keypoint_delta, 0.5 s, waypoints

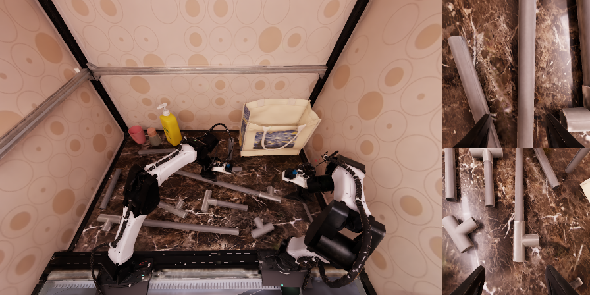R 281 626 299, -59 78 22, 28 -6 96, 65. L -18 715 416, 40 92 -3, -28 9 -96, 59. Camera 795, 0 77 64, 100 -1 0

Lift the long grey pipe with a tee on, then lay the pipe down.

R496503493488488485492500494 L501503501498500495500500504
